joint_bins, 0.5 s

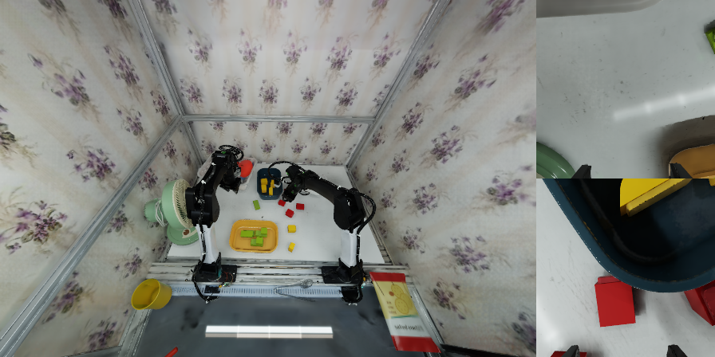R joints 28 119 96 -50 -9 -30, 392 -50 82, 19 30 -94, 87 -49 2, 47. L joints -8 116 111 -86 1 10, 374 256 155, 0 -1 -100, -28 -96 1, 43. Camera -148 66 854, 66 -1 -75, 1 -100 2

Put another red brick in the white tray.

126 131 122 130 124 117 133 128 128 128 128 128 128 122
